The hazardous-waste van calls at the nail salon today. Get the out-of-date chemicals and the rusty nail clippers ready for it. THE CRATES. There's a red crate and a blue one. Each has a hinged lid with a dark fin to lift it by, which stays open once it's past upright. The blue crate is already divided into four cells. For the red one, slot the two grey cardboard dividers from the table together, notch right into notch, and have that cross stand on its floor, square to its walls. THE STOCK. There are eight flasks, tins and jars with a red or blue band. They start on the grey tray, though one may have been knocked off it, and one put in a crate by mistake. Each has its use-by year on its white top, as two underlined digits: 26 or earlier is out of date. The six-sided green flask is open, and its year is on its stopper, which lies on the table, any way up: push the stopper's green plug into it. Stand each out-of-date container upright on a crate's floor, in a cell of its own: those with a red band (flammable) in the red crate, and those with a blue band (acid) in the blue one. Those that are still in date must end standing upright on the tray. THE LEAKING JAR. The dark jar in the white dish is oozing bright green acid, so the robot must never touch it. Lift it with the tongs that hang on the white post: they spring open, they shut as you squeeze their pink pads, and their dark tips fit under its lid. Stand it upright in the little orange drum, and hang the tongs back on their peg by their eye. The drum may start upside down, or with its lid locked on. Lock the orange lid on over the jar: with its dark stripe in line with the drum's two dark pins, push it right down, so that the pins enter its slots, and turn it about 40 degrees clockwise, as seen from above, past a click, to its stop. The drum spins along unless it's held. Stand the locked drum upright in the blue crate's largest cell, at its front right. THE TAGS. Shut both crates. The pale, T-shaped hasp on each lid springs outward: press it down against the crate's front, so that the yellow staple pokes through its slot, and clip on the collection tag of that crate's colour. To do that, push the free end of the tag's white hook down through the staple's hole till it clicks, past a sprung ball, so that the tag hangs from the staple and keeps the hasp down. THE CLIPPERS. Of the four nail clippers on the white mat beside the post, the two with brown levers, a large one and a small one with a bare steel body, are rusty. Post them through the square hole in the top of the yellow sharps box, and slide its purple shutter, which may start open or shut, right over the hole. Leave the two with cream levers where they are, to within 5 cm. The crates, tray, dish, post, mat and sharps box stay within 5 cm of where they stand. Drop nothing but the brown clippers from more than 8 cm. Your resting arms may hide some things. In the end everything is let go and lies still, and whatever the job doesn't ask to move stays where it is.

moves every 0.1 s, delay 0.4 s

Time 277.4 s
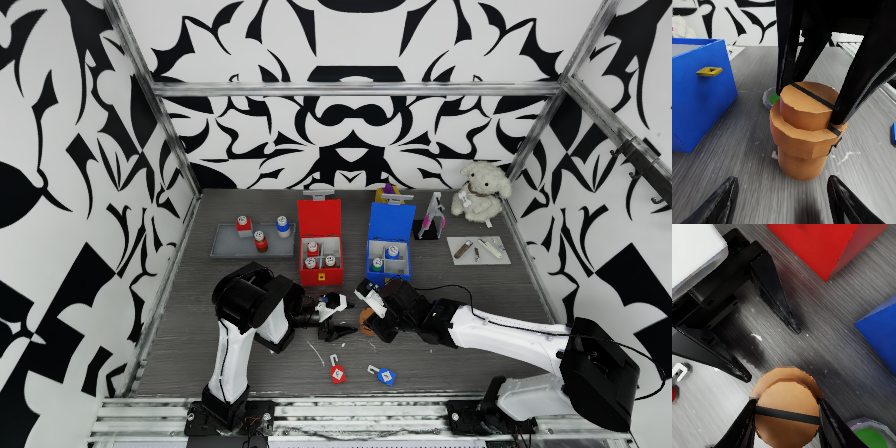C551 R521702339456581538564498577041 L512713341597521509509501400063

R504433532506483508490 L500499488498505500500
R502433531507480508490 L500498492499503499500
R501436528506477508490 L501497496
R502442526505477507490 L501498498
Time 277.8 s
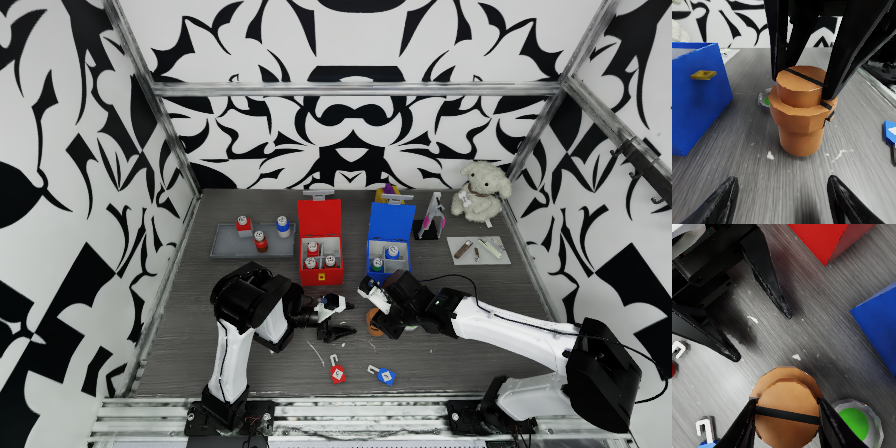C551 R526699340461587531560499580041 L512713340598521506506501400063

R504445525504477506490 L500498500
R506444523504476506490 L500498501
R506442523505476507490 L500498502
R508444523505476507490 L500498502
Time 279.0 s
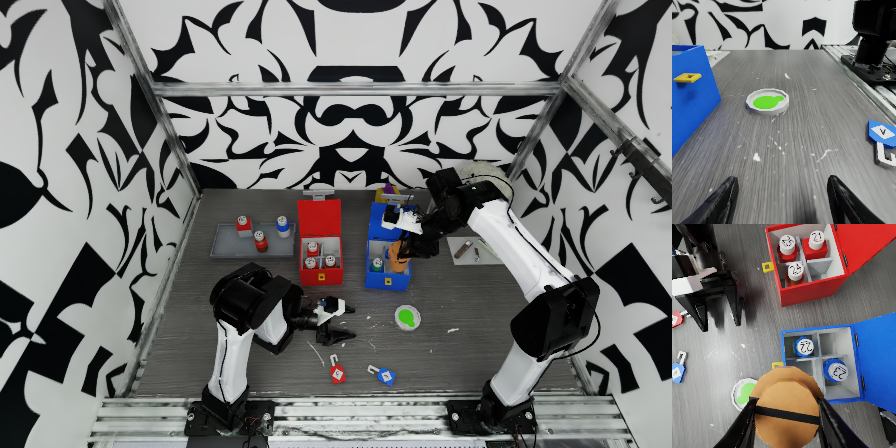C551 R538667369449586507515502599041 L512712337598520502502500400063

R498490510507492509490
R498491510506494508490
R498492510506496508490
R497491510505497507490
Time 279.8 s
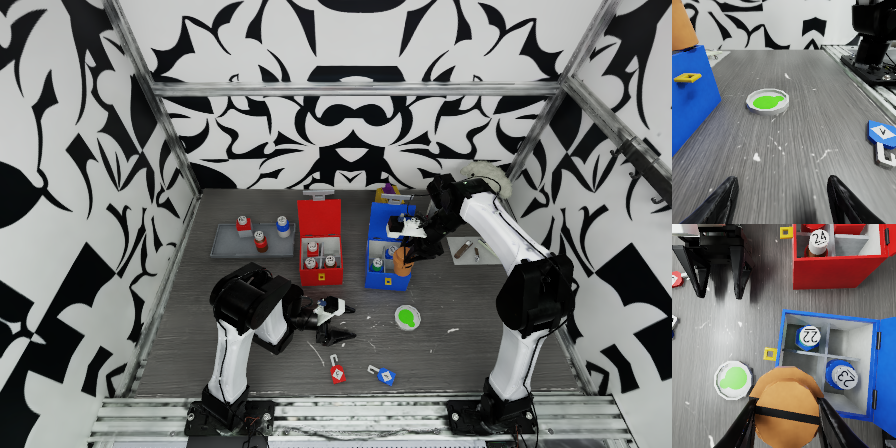C551 R543678372449586493495505600041 L512712337598520502502500400063

R498492510504499506490
R498492510504499505490
R498492510504500505490
R498492510504500505490
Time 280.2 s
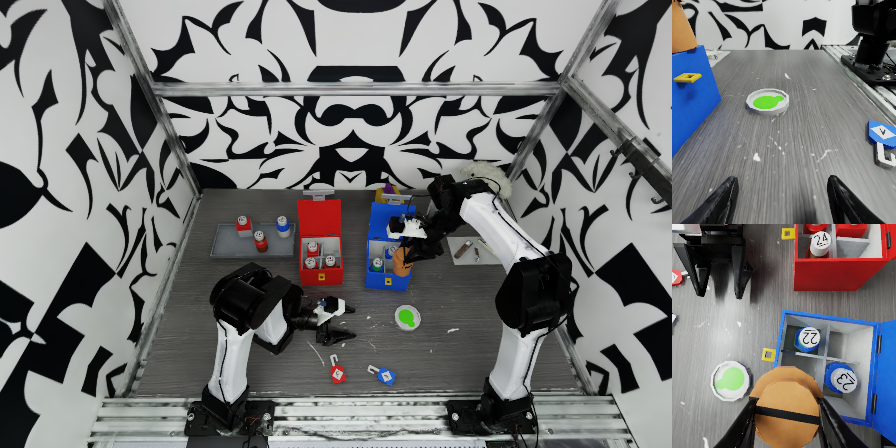C551 R543679373447585493493504600041 L512712337598520502502500400063

R498493509504500504490
R498492509504500504490
R498492507504500503490
R498492506503500502490
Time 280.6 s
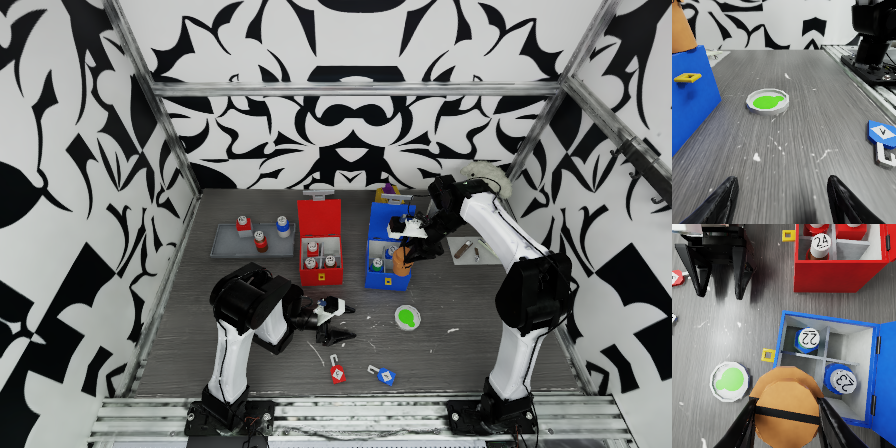C551 R543679373446584492492504600041 L512712337598520502502500400063

R499493503502500502490
R499493501
R499495498
R499496497
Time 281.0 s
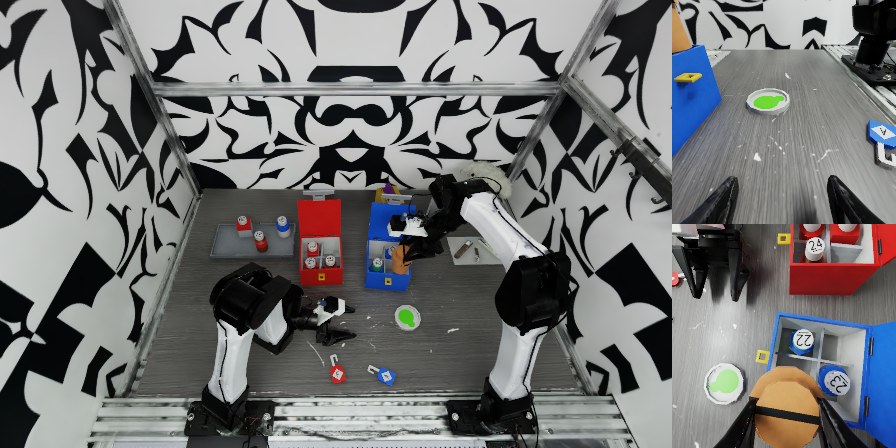C551 R542679375445583494492502600041 L512712337598520502502500400063

R499497497
R499497497
R500498497
R500498498
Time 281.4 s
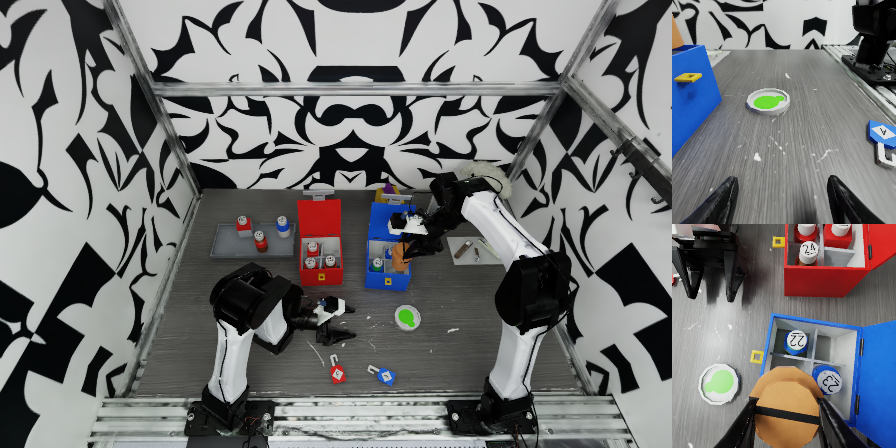C551 R542678376444583495492500600041 L512712337598520502502500400063

R500498499
R500498499
R500498499
R500498499
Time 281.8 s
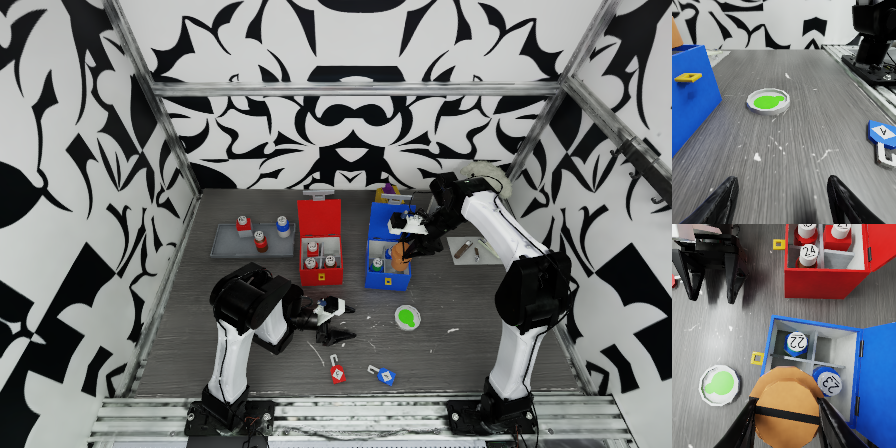C551 R542678376443582495492500600041 L512712337598520502502500400063

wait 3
R498503501
R497507502500501501490
R497516502
R497526501
R498533500
R498534502
R498522504
R497521504
R497520504
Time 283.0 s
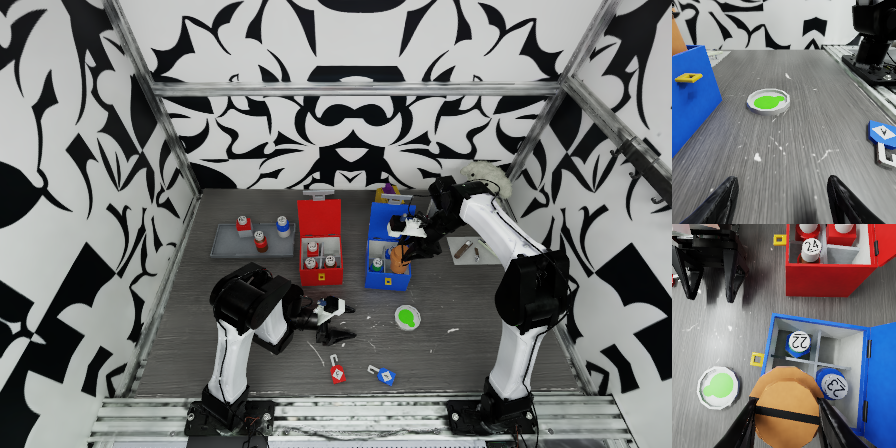C551 R542682376443582494492502600041 L512712337598520502502500400063

R498523502
R499518501
R499517501
R498517500
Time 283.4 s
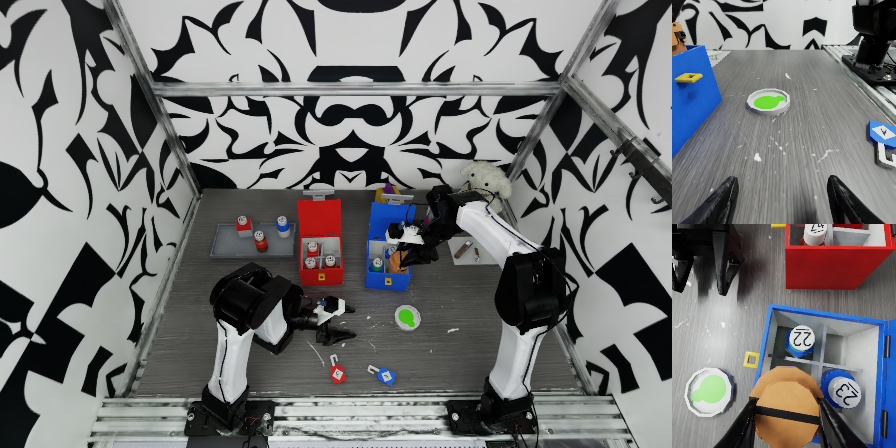C551 R542689376443582495492501600041 L512712337598520502502500400063

R499519499
R499519499
R499519499
R499519499
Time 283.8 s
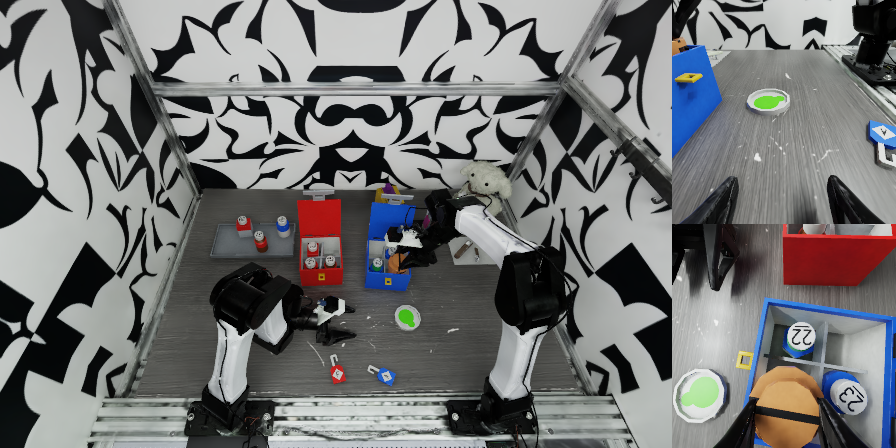C551 R542692376442582496492500600041 L512712337598520502502500400063

R499518499
R499516499
R499515499
R499514498
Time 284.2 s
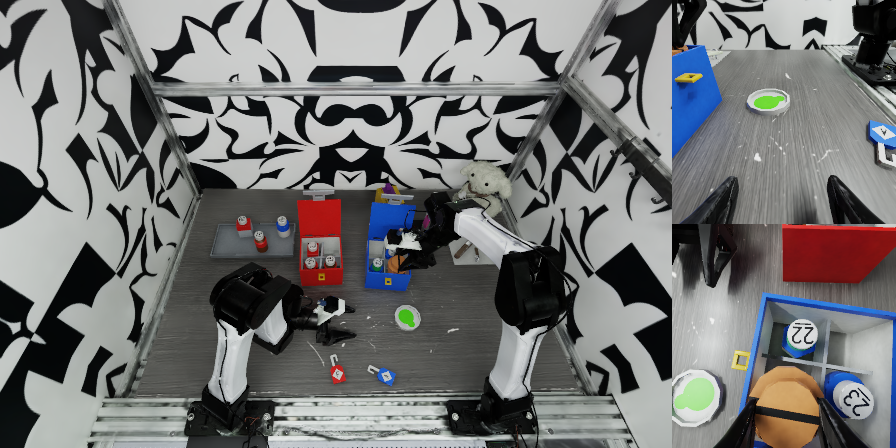C551 R542695376442582496492499600041 L512712337598520502502500400063

R499514497
R499514497
R499514497
R500513497
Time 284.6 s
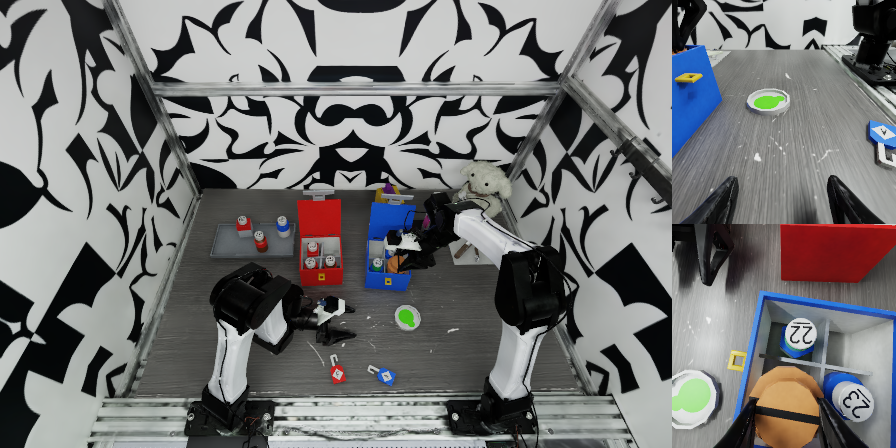C551 R542695377442582497492498600041 L512712337598520502502500400063

R500510499
R500506500
hold
hold
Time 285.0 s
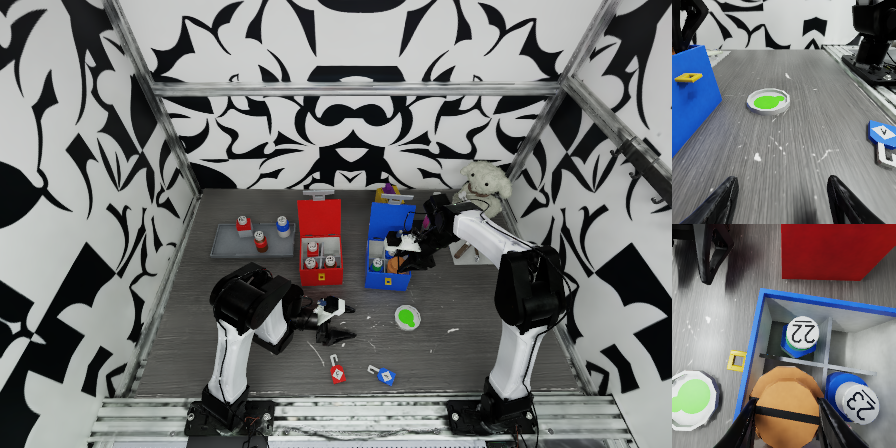C551 R542697376442582497493499600041 L512712337598520502502500400063

hold
hold
R500500500500500500514
R500500500500500500506
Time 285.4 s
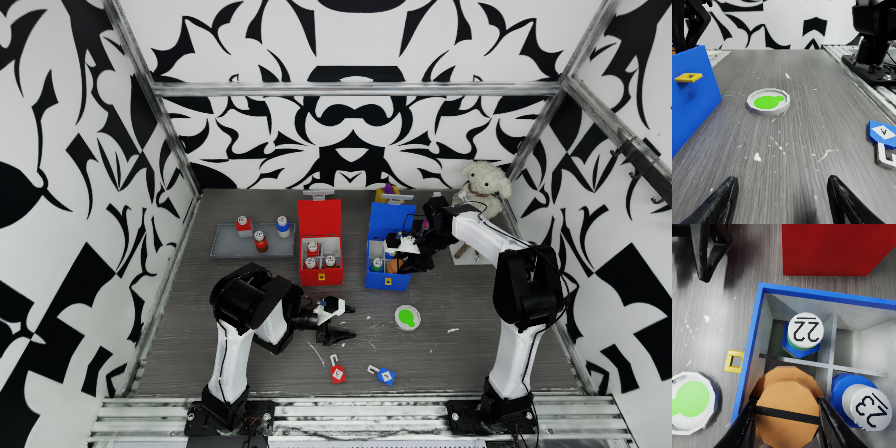C551 R542699376442581496493501600041 L512712337598520502502500400063

hold
hold
hold
hold
hold
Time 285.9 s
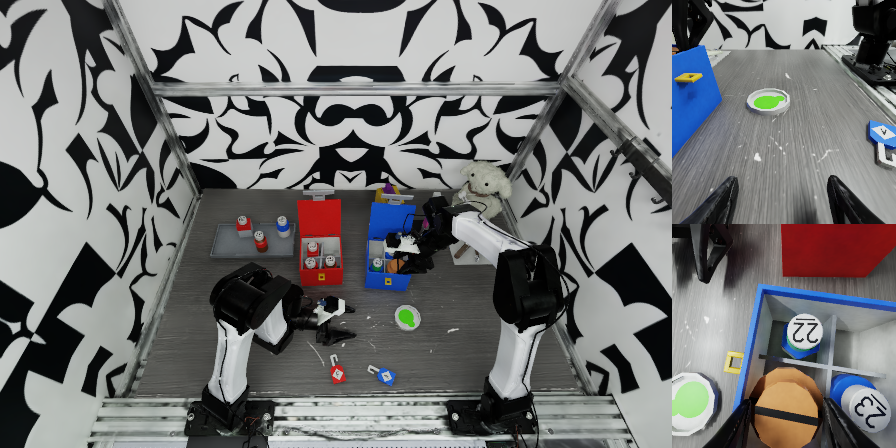C551 R542699376442581496493501600048 L512712337598520502502500400063

R508488498501500499500 L491497501498496502500
R515475497502501498500 L482495502496491504500
R519464496504501498500 L475492502495488505500
R511454491511504495495 L469488504495484506500
R500448483517507491495 L466489505494482507500
R495458482516507491491 L473494503494485506500
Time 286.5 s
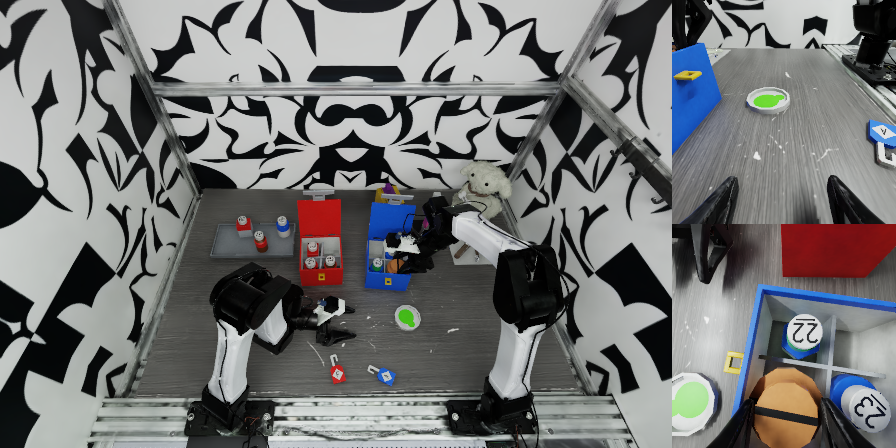C551 R542699376442581495493501600047 L511713337598521503503498400063

R490460490515508491493 L474497502493486507500
R492464504515510490500 L473500502491485507500
R495466509514511489500 L471499501491485507500
R496456516516511490500 L471499500492485507500
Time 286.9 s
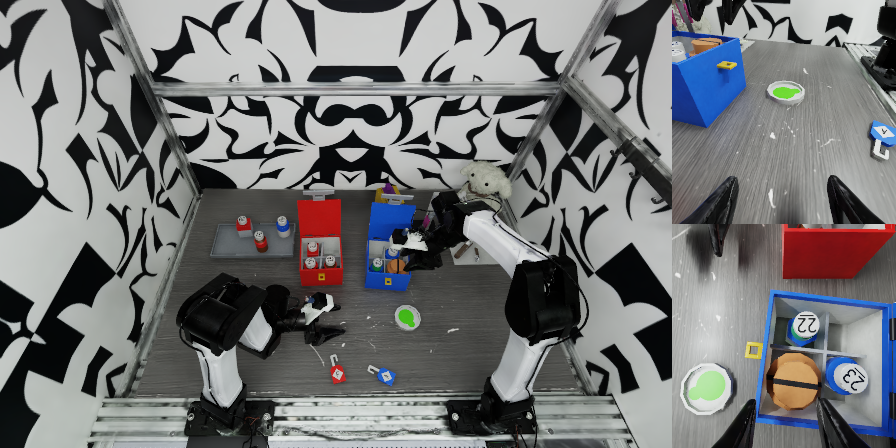C551 R544687372445583503497494600041 L502708338595526517519495402063

R496446521517510492500 L472502499490486507500
R498443523516511493500 L471504497489486507500
R502457516512509494500 L477506496491489506500
R502464514510509493500 L477507495490489506500
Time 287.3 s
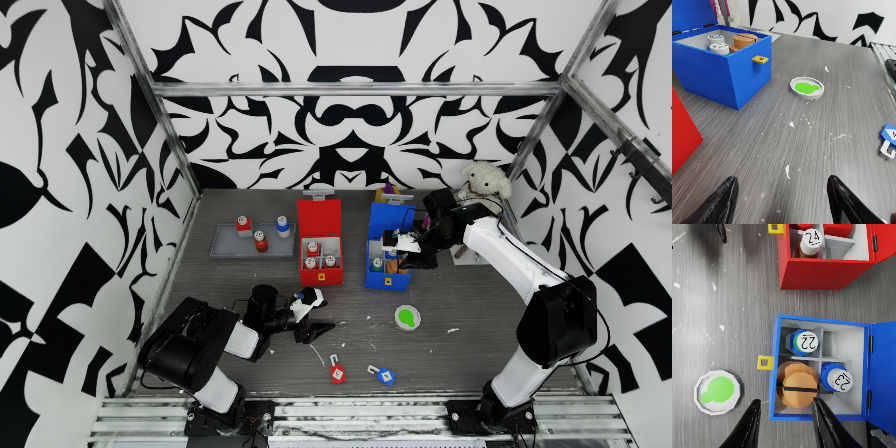C551 R539679370452587514501484599036 L494705340590532530534492406063

R501468515508509491500 L476507495490488507500
R498461519510509491500 L472503497491486507500
R500468516509507492500 L479502497493490505500
R503476521510509491500 L487505497494494504500
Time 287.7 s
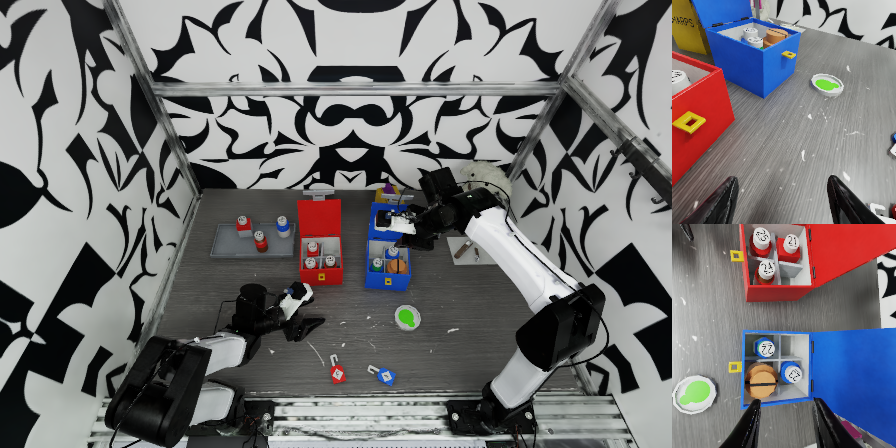C551 R536663376457585531507469595036 L487703342584538540547489412063

R504483526511511489500 L494505497495498502500
R502483532513511489500 L498501499
R503486524511509491500 L499496502
R506488522510509493500 L500494503
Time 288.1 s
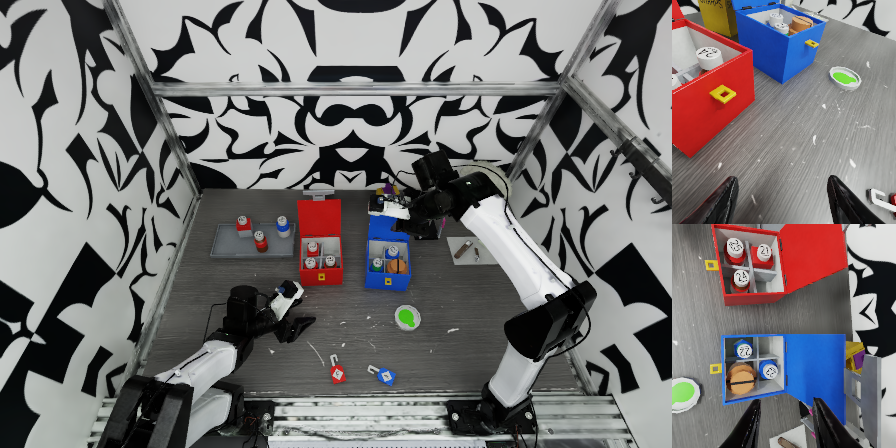C551 R533652381463584540510461591036 L480703341576545547557486419063

R507489521510508494500 L500494503503500500500
R505490522511508494500 L500494503503500500500
R503491521510507495500 L500494503503500500500
R501489520510506496500 L500495502
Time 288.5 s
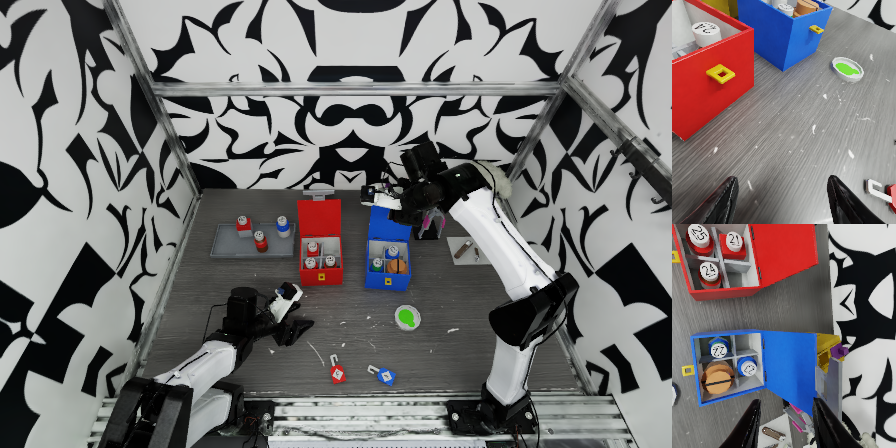C551 R532650388473583549512453587036 L479705340575548545559483421063

R501486521511505497500 L500497501
R501485520511505498500 L499500500
R500485520511505498500
R499485520511504498500
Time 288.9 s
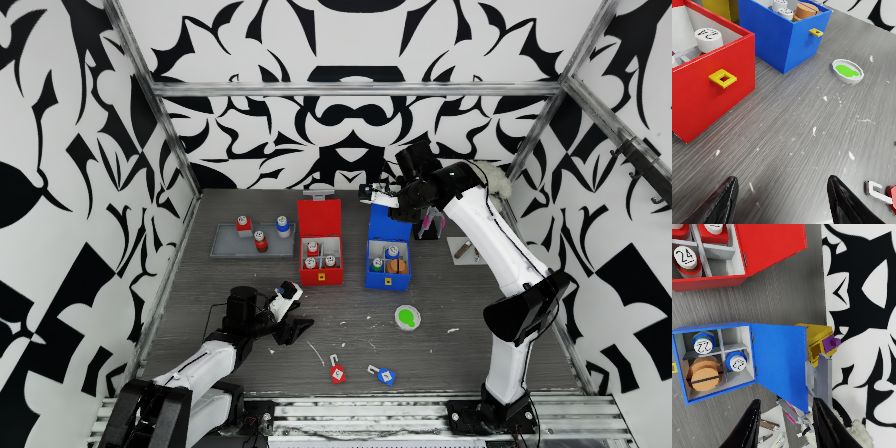C551 R533651392479583552513449585036 L479704341575547546559484421063

R499485517510504499500
R500486513509503499500
R501485511509503500500
R500485510508503500500
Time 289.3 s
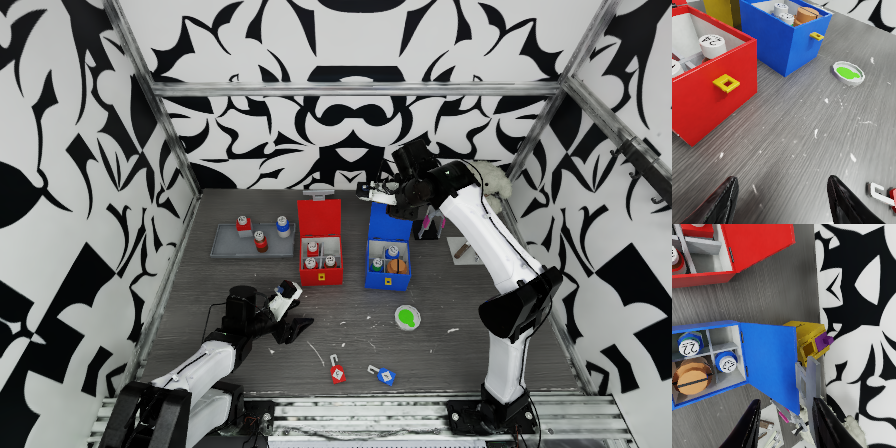C551 R533651395483581555514446583036 L479703341575547547559485420063

R500486509508502500500
R500487508507502500500
R500488507506502500500
R501490505505501500500
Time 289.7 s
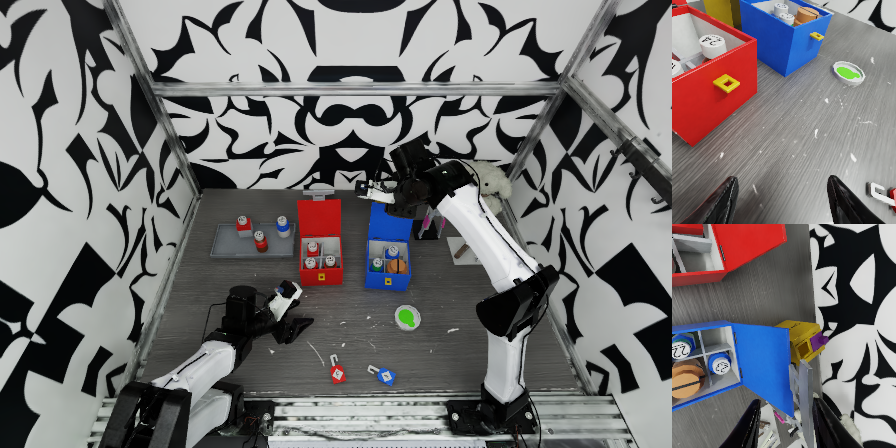C551 R533650396484580557514444582036 L479703341575547547559485420063

R501492503503501500500
R500495501
R500496499
hold
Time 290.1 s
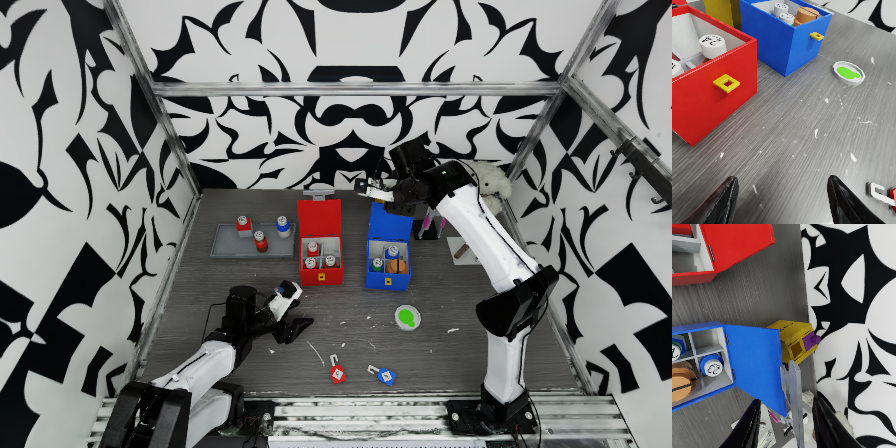C551 R533649398485578561515441579036 L479703341575547547559485420063

R500503498
R501503498
R501503498
R501503498
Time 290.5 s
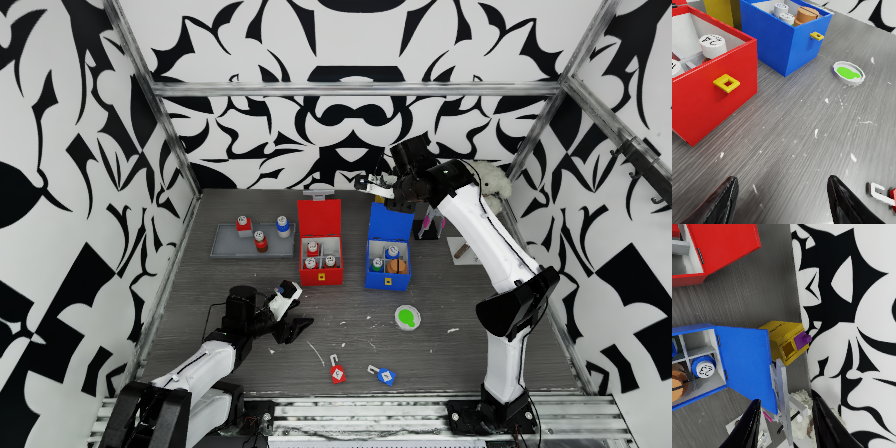C551 R533646399486576563516438577036 L479703341575547547559485420063

R501503498
R501503499
R501503499
R500502499
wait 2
R498506504500498500500
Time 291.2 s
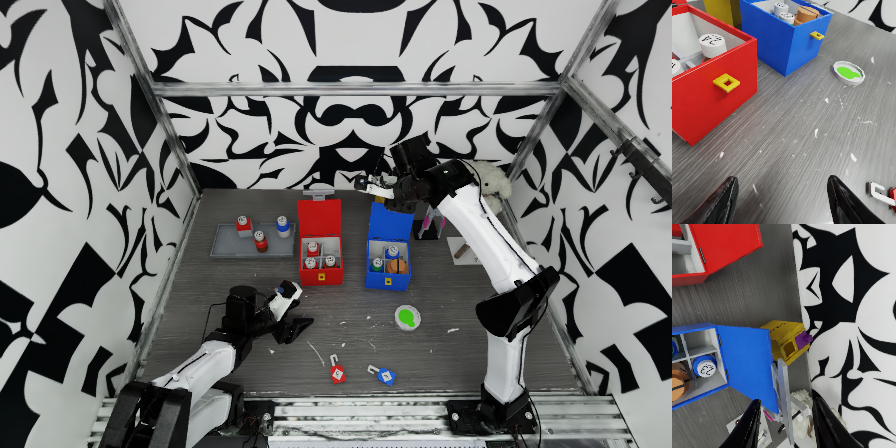C551 R533647399486576563516439578036 L479703341575547547559485421063

R495510508500497500500
R494516513
R492520517
R492524520
R492524521
R494516518502498501495
R497508513502499501495
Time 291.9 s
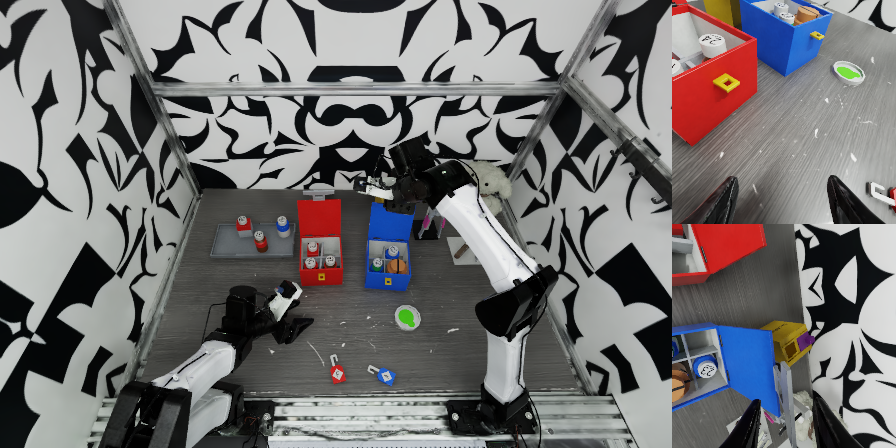C551 R532648399486577562515439578036 L479703341575547547559485421063

R499503509502499501490
R500501508502499501490
R500501507502499501492
R500502507
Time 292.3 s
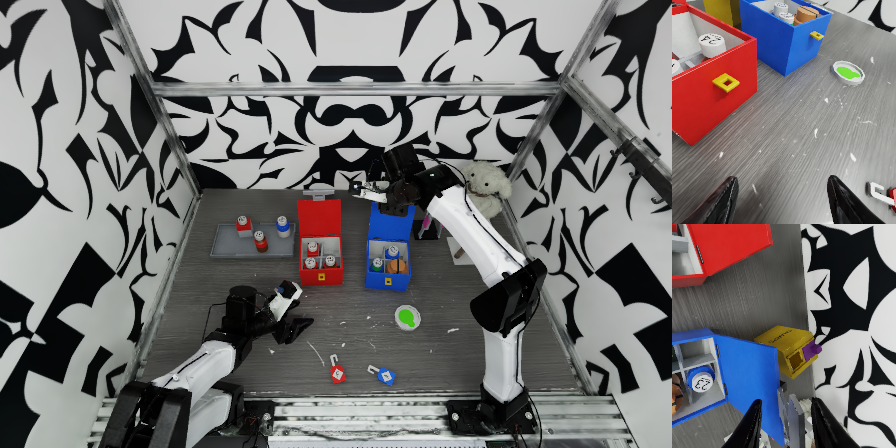C551 R530655403485578561513440579032 L479703341575547547559485420063

R500503505
R500502503
hold
R499500491500498499495
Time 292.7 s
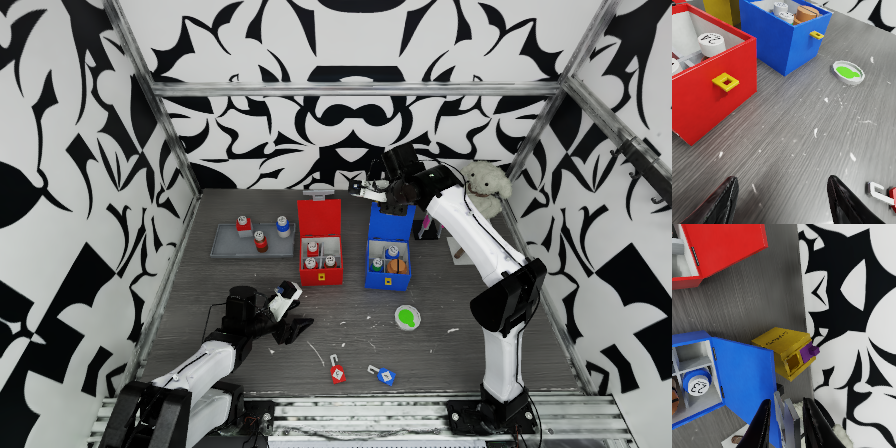C551 R530655404485577562514439578021 L479704341575547547559485420063

R499501480500498498495
R498501467502497496495
R498489458506497497500
R495481454512498497500
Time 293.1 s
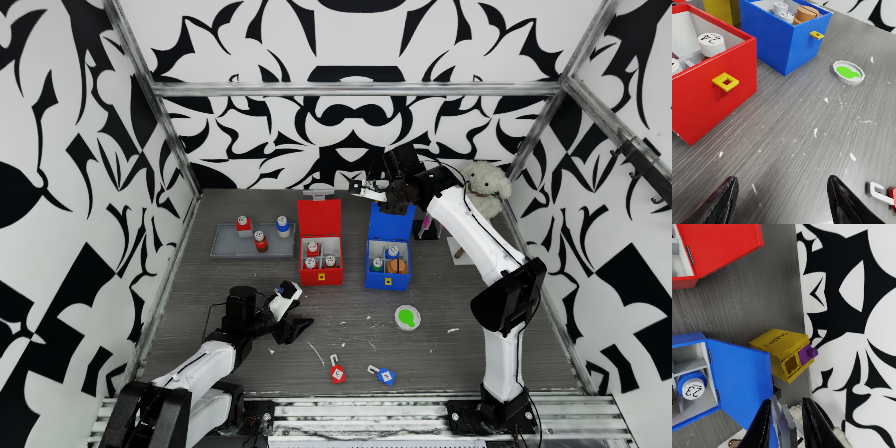C551 R529656405484576563513439578020 L479704341575547546559485420063

R497486453514500495500
R499489468513502496500
R500494474513504496505
R501496476515506497505
